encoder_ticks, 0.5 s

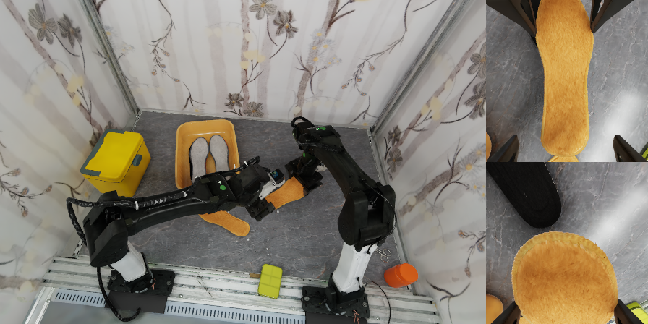R joints 19 109 101 -80 -3 71, 334 -178 132, -5 5 -100, -79 -61 1, 78. L joints -57 94 74 -30 -1 -2, 249 -61 166, 36 -51 -78, -82 -57 0, 80. Camera -116 -13 892, 57 4 -82, 9 -100 2
2264,3286,3193,1143,2014,2861,78,1401,3120,2885,1706,2042,2022,80

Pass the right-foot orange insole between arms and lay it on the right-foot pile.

2264,3286,3193,1143,2014,2861,62,1407,3169,2860,1802,2060,2029,81
